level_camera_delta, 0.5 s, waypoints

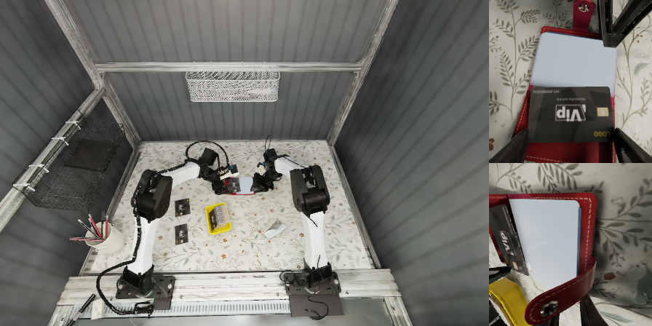R 43 865 528, -54 84 -5, 84 54 2, 16. L -83 859 554, 61 79 10, 18 -2 -98, 84. Camera 886, 0 78 63, 100 1 0

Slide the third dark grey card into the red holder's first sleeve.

R500507498501498499500 L510499502500500500494
